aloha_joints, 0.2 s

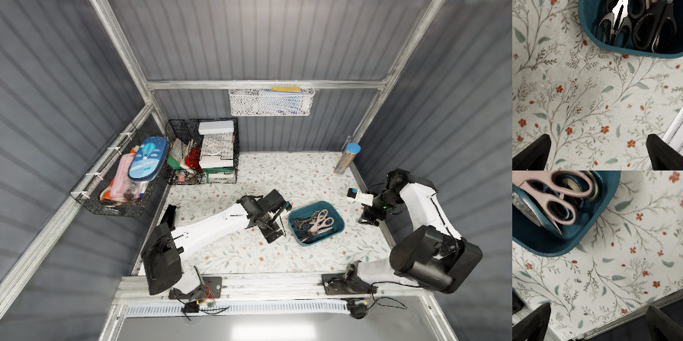R joints -30 86 73 -75 -9 -87, 240 -405 135, 9 15 -98, 84 -54 0, 89. L joints -56 92 74 -52 2 6, 198 0 124, 15 -30 -94, -88 -47 1, 90. Camera -51 59 798, 63 -1 -77, -2 -100 -1
[-0.973, 1.613, 1.285, -0.904, 0.029, 0.107, 1.00, -0.517, 1.504, 1.266, -1.311, -0.163, -1.510, 0.99]

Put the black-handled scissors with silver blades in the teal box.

[-0.919, 1.505, 1.217, -0.934, 0.036, 0.153, 1.00, -0.517, 1.504, 1.266, -1.311, -0.163, -1.510, 1.00]
